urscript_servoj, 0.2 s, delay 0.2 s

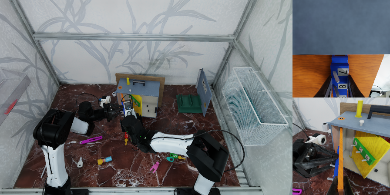R joints 56 97 56 18 35 13, 344 32 198, 90 30 -32, 31 -95 0, 6. L joints -11 118 48 71 60 -91, 404 75 159, 31 -95 0, 0 0 100, 25. Camera -151 -43 902, 65 -2 -76, -1 -100 2
servoj([0.9746, 1.6957, 0.9772, 0.3137, 0.6115, 0.2281]) # right
rq_move(239) # right
servoj([-0.1855, 2.0520, 0.8393, 1.2382, 1.0527, -1.5931]) # left
rq_move(186) # left

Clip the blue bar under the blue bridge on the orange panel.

servoj([1.0000, 1.6959, 0.9903, 0.3329, 0.5390, 0.2405]) # right
rq_move(255) # right
servoj([-0.2111, 2.0405, 0.8206, 1.2485, 0.9833, -1.5854]) # left
rq_move(254) # left
